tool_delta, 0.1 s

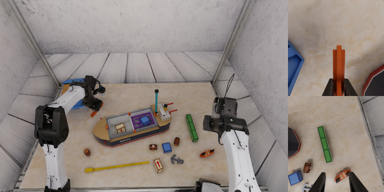R 312 665 410, 12 83 54, 98 0 -21, 41. L -290 788 595, 6 97 22, 90 5 -44, 15. Camera 865, 0 75 66, 100 1 0

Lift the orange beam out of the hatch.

R500500500500500500501 L503500519495504504485
